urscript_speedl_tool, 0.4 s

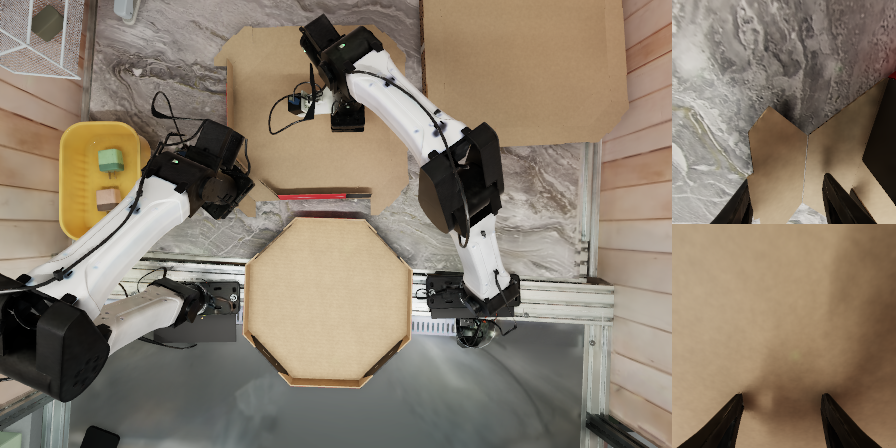R 20 724 251, 1 100 1, -4 -1 100, 59. L -217 717 80, 1 100 3, 68 -3 74, 48. Camera 739, 0 100 2, 100 0 0

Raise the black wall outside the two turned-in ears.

speedl(in_tool([0.000, 0.000, 0.000, 0.00, 0.00, 0.00]), a=5) # right
rq_move(90) # right
speedl(in_tool([-0.001, 0.024, -0.016, -0.09, -0.01, 0.01]), a=5) # left
rq_move(160) # left
